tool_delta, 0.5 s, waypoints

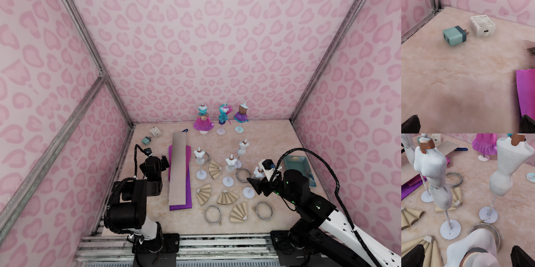R 230 691 337, -54 45 71, 80 0 60, 81. L -277 804 485, -28 46 84, 93 -8 35, 93. Camera 878, -2 77 64, 100 2 0

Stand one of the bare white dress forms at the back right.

R498500501500500500480 L500500500
